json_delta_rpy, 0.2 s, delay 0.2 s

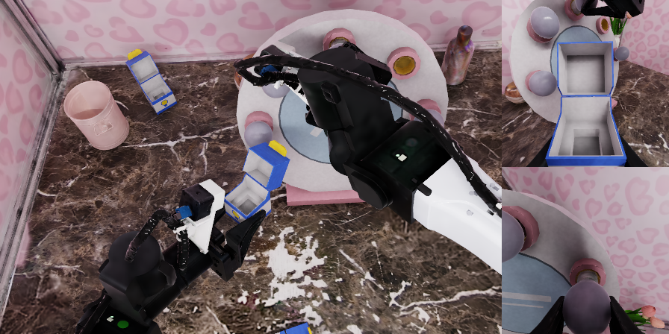R 458 -12 297, 93 6 -37, 36 -45 81, 42. L 298 121 182, 76 -63 -16, -63 -78 5, 46. Camera 4 1 856, 47 15 -87, 7 -99 -13

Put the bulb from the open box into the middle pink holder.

{"right": {"position": {"x": 0.6, "y": -0.4, "z": -2.3}, "rotation": {"roll": -2.2, "pitch": 0.4, "yaw": 1.2}, "grip": 0.39}, "left": {"position": {"x": 18.3, "y": 20.3, "z": -8.4}, "rotation": {"roll": 0.3, "pitch": 0.7, "yaw": 1.9}, "grip": 0.48}}
